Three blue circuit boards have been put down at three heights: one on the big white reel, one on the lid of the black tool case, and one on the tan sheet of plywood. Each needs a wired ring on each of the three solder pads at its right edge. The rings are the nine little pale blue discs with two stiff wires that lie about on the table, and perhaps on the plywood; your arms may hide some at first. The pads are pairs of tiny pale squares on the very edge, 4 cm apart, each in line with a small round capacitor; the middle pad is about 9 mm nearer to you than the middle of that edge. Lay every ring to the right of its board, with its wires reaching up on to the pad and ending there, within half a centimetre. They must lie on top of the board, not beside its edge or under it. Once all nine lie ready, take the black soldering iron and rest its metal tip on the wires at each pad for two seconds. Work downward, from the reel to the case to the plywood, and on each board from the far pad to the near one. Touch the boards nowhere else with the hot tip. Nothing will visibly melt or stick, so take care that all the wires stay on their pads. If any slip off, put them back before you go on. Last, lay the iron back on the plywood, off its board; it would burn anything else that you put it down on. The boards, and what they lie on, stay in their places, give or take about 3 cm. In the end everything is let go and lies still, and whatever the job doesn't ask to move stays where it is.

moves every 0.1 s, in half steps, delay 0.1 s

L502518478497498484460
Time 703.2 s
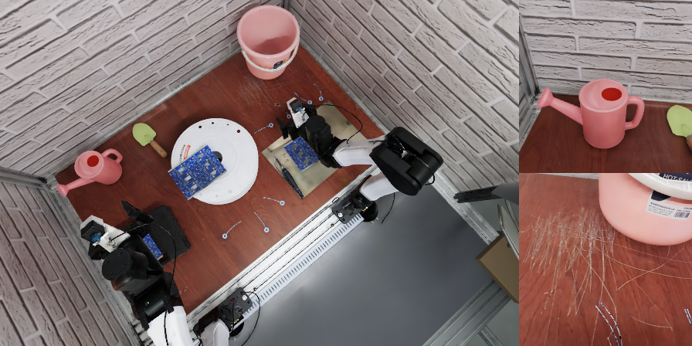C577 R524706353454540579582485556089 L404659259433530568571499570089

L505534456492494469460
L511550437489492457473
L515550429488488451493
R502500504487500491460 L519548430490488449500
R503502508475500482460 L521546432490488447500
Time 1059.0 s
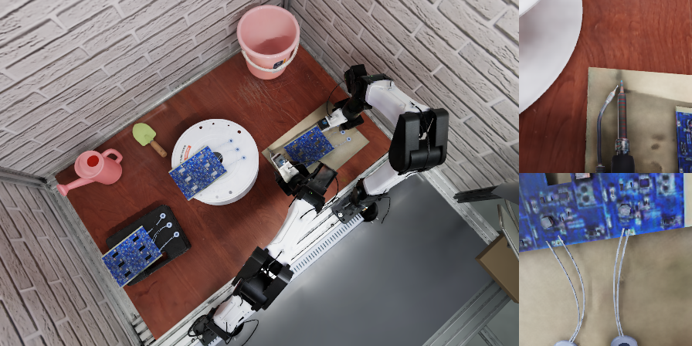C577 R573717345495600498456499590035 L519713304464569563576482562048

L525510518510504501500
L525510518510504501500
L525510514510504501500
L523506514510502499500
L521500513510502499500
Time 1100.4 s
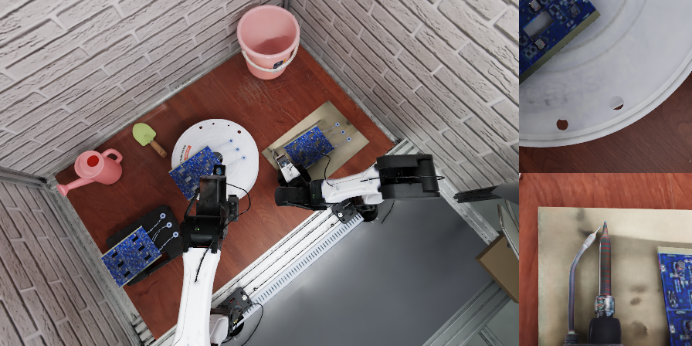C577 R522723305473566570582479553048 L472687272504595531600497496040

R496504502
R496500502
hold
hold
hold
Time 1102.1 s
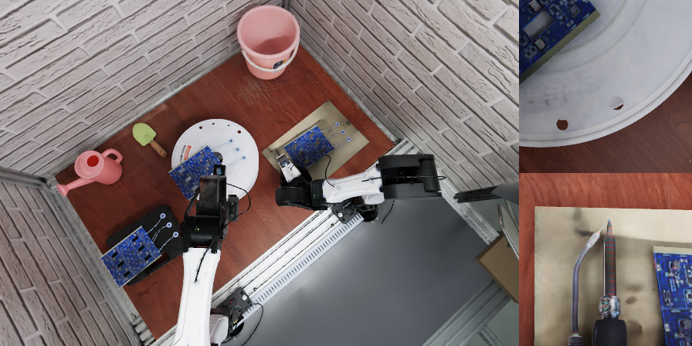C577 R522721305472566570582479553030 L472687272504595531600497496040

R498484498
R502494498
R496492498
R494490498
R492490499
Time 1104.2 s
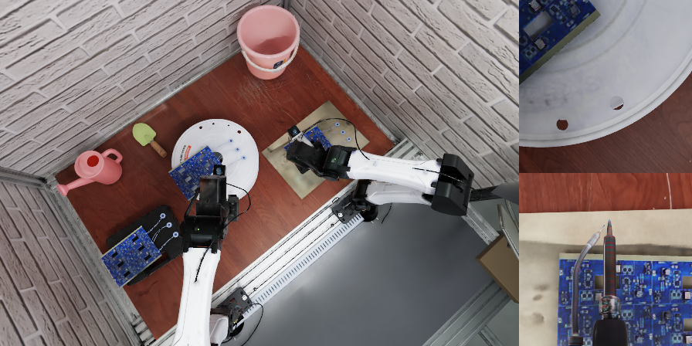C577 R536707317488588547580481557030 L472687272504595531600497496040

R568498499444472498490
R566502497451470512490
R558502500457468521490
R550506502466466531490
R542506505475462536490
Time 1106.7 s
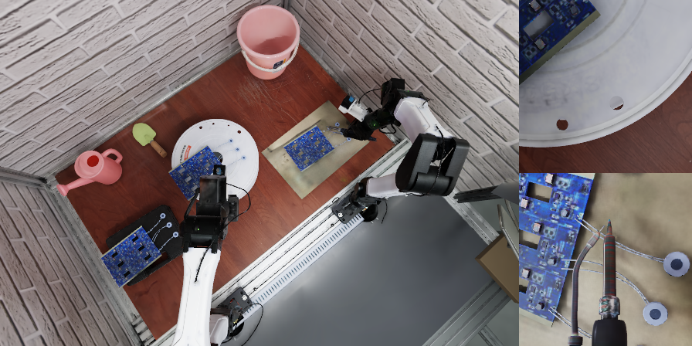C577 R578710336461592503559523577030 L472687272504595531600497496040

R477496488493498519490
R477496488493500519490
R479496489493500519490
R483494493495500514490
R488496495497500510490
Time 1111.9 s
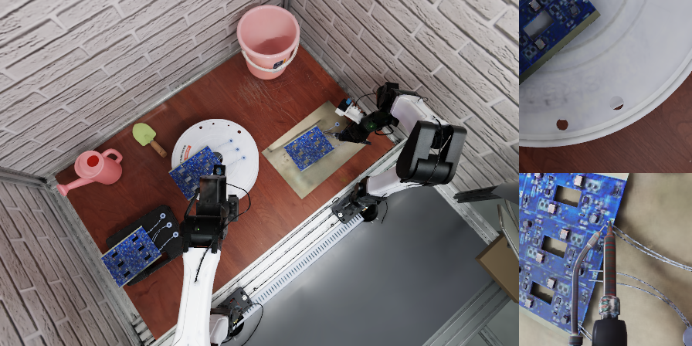C577 R575714334451587493556537575030 L472687272504595531600497496040

hold
hold
hold
hold
hold
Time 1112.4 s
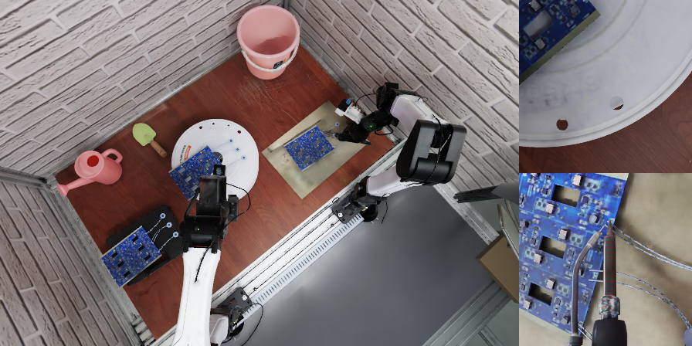C577 R575714334451587493556537574030 L472687272504595531600497496040

hold
hold
hold
hold
hold
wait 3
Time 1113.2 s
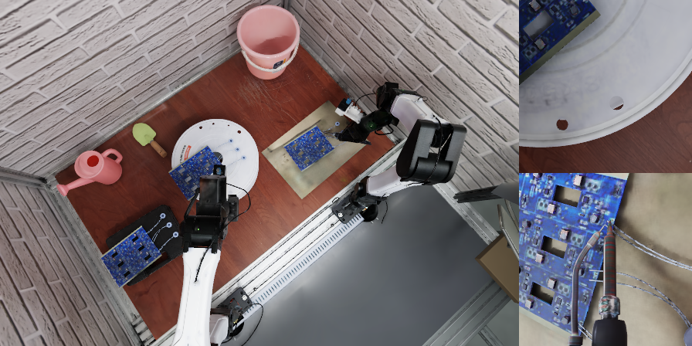C577 R575714334451587493556538574030 L472687272504595531600497496040

hold
hold
hold
hold
hold
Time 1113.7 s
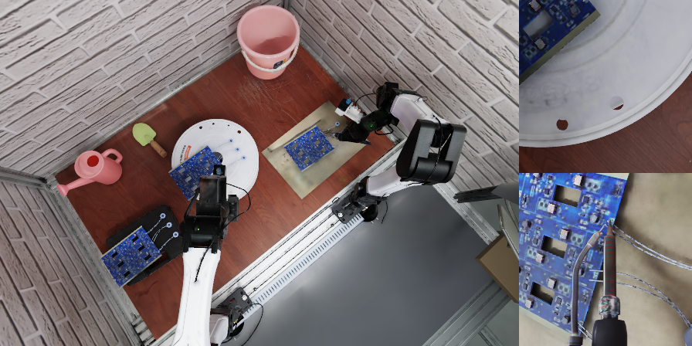C577 R575714334451587492556538574030 L472687272504595531600497496040

hold
hold
hold
hold
hold
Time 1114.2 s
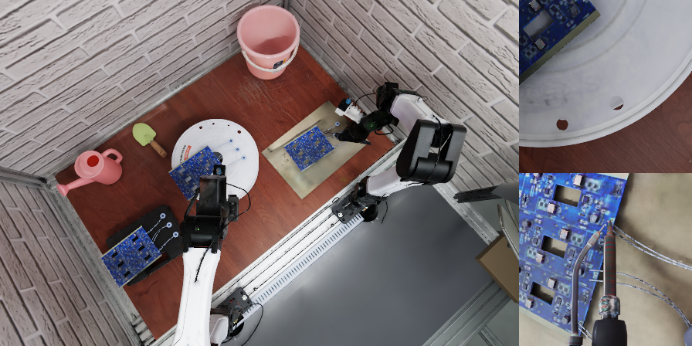C577 R575714334451587492556538574030 L472687272504595531600497496040

hold
hold
hold
hold
hold
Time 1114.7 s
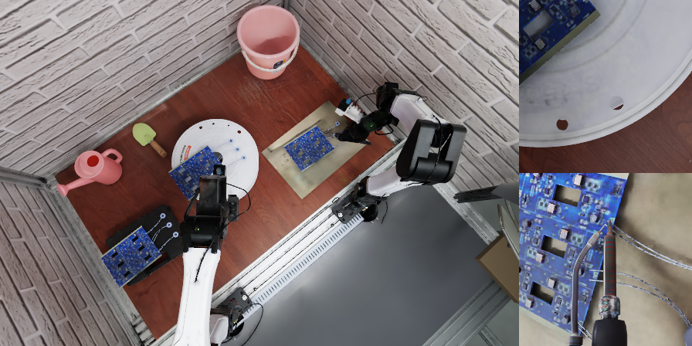C577 R575714334451587492556538574030 L472687272504595531600497496040

hold
hold
hold
hold
hold
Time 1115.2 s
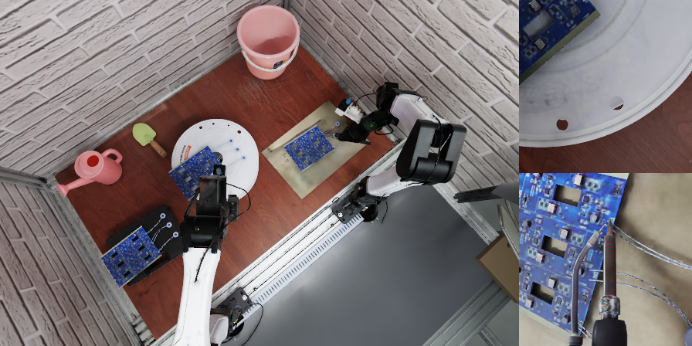C577 R575714334451587492556538574030 L472687272504595531600497496040

R502480506512500499490
R503460512524500496490
R501464512522500496490
R495472516520500503490
R491488517513500507490
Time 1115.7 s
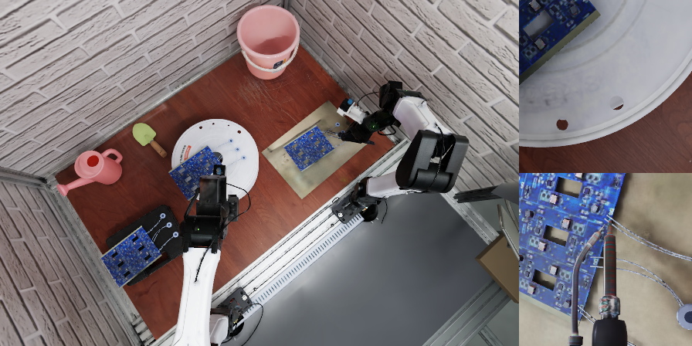C577 R576710333456590496557531576030 L472687272504595531600497496040

R489492519511500509490
R487492521511500509490
R487492521511500511490
R487492521511500511490
R489492521511500509490
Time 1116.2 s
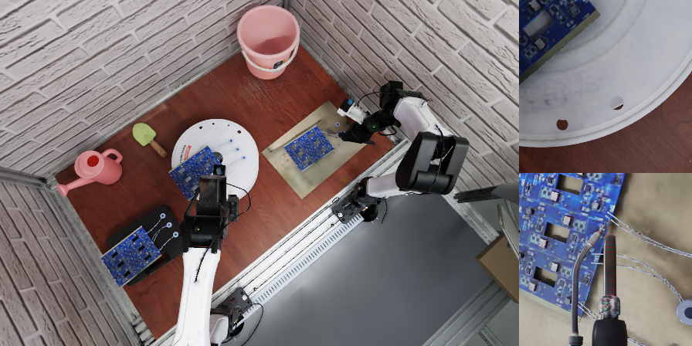C577 R576710332457590497557530576030 L472687272504595531600497496040

R491494517509500507490
R495496510506500506490
R498498506
hold
hold
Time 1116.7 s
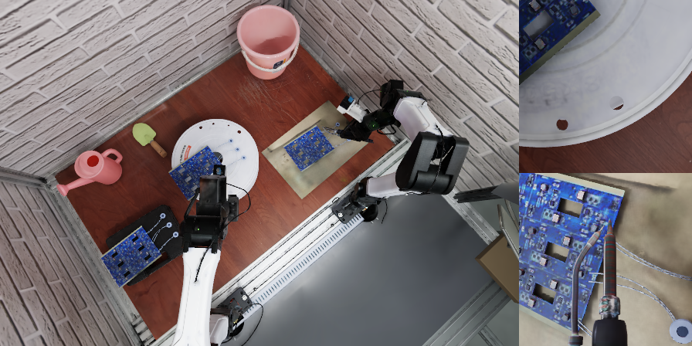C577 R575709335453588500556529578030 L472687272504595531600497496040

hold
hold
R498494476
R495488460
R492482448
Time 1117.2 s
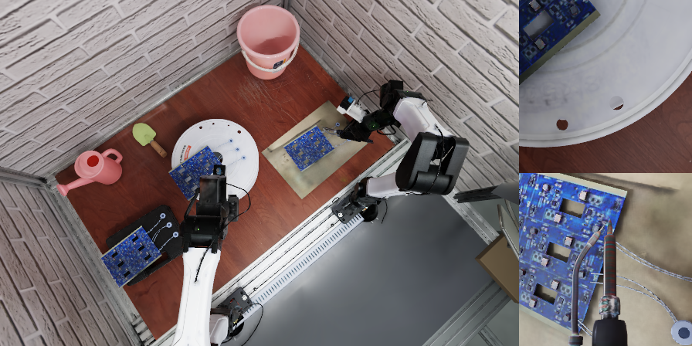C577 R574709334453588501555529578030 L472687272504595531600497496040

R495482460
R495488464
R495492464
R495492464
R498490466
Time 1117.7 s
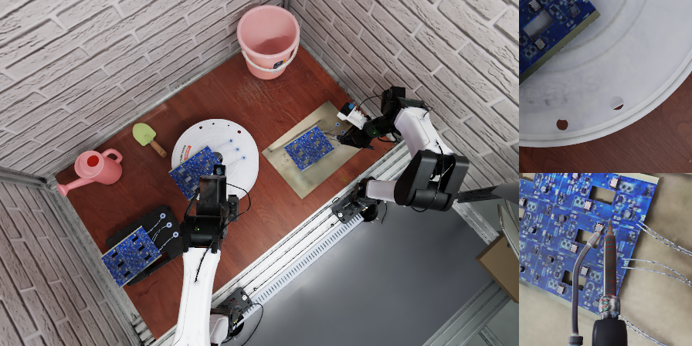C577 R573707328453588502556528578030 L472687272504595531600497496040

R498492470
R498494470
R498494470
R498494472
R498496478
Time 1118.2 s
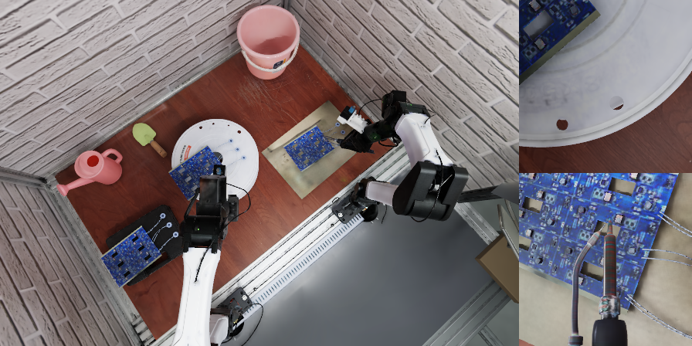C577 R573705324453588502555528578029 L472687272504595531600497496040

R501498484
R501498488
R501500490
R501500490
R501500490
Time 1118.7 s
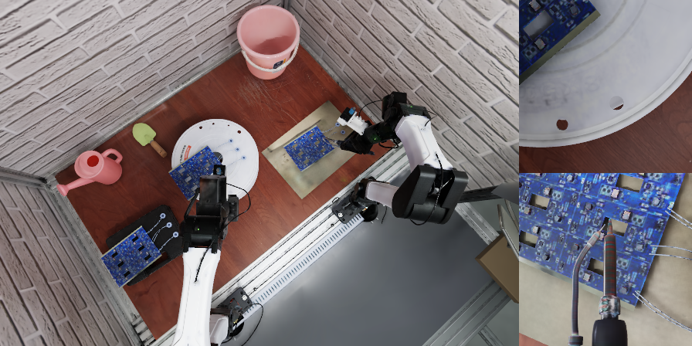C577 R573705322453588501555528578029 L472687272504595531600497496040

R501500492
R502498494
hold
hold
hold
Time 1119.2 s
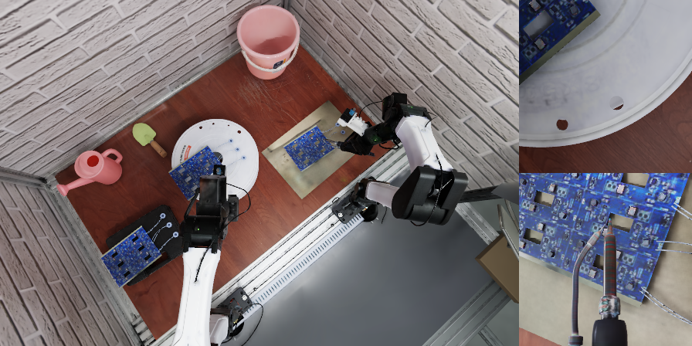C577 R573704321453588500556530578029 L472687272504595531600497496040

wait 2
R475500492495506488490
R450500480488510477490
R434498471485516465490
R438500470487526457490
R446504478495532452490
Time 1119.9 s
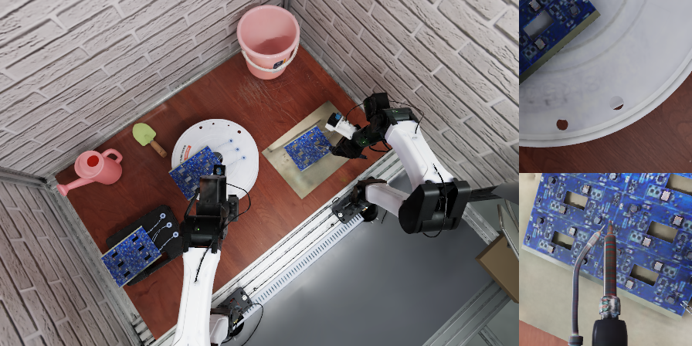C577 R563704316462592494555528579029 L472687272504595531600497496040

R449502488506534449490
R448498500525534454490
R441494510539534459490
R439500514550534470490
R433504519559532482490
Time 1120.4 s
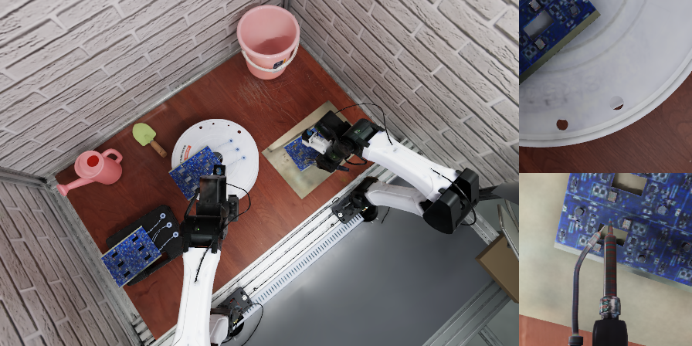C577 R551706305492600497561507579029 L472687272504595531600497496040

R433508523564530497490
R435514523565530509490
R442518524562528522490
R442516524560526530490
R438510525559524538490
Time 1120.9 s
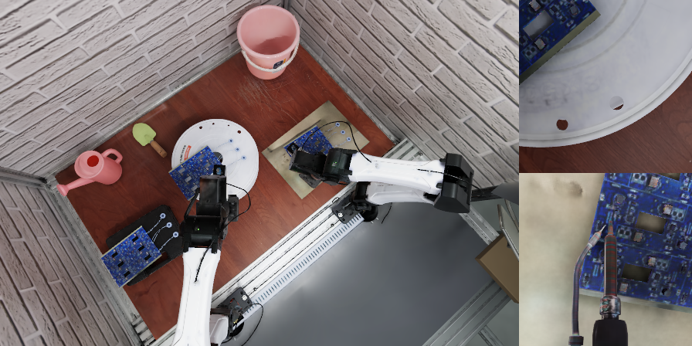C577 R541711300497596527564481574029 L472687272504595531600497496040

R431504521557522546490
R429500519556522550490
R429498517554524554490
R429494517550524555490
R433490517544522553490
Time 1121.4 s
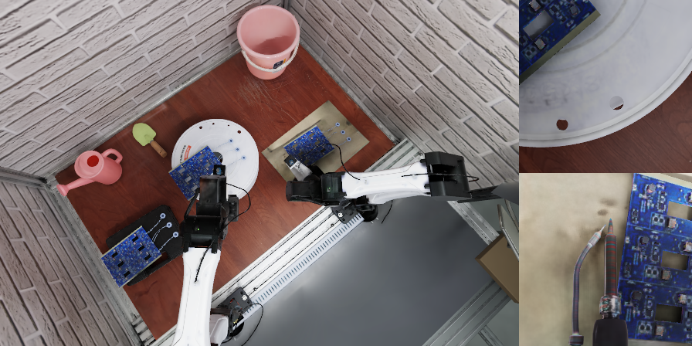C577 R534717298484584552571473565029 L472687272504595531600497496040

R443484518536520548490
R455484517527516540490
R465488517520514533490
R473494514518510525490
R477496512516508521490
